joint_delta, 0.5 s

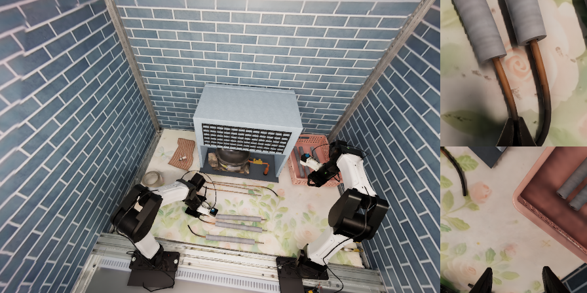R joints -19 103 91 -73 -8 -57, 338 -399 154, 10 11 -99, 61 -79 -2, 51. L joints -28 97 47 -37 20 84, 208 129 14, -13 -32 -94, -92 39 -1, 5. Camera -92 29 906, 64 3 -77, 4 -100 0

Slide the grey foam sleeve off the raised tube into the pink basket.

R573393375508478391501 L482514620389501482495
